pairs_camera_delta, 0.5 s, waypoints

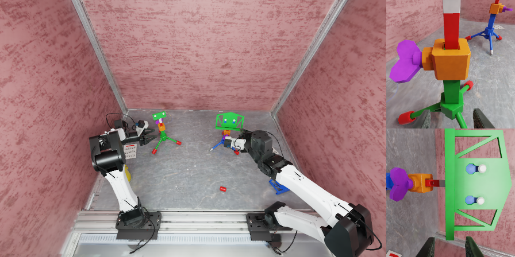R 241 24 770, -15 -49 86, 1 -87 -49, 35. L -232 31 916, 88 -15 45, 41 73 -56, 46. Camera 863, 3 -63 -78

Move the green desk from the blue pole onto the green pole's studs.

R: position x=+1 y=-10 z=+20 rotation rx=-0.2 ry=+0.3 rz=+0.2 grip=-1 | L: position x=+0 y=+0 z=+0 grip=+1
